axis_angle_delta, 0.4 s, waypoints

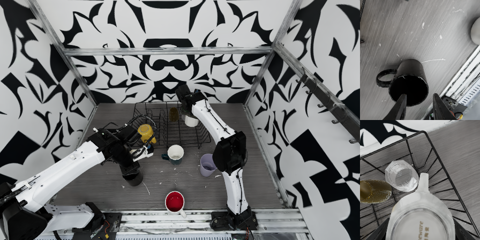R 495 -137 184, 52 -19 -83, -35 -94 -1, 76. L 190 141 155, 1 -14 -99, -87 -50 7, 34. Camera -52 -56 802, 62 -1 -78, -1 -100 1

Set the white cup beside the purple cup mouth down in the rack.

right position: 0.1 -0.6 0.9; rotation: -0.47 -0.69 -0.56 3.2; gripper: 5.3
left position: -2.1 1.8 -0.9; rotation: 0.68 0.73 -0.01 8.0; gripper: 3.4
